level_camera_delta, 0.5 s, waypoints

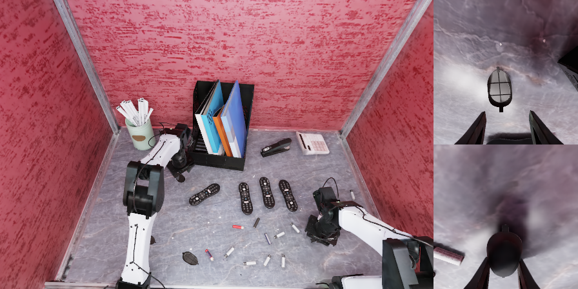R 370 890 311, -1 100 4, 87 3 -49, 32. L -133 864 567, 3 100 4, 79 -5 61, 53. Camera 910, 1 76 65, 100 -1 0

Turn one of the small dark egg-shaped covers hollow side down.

R502507490495501499496 L494501492496499502501
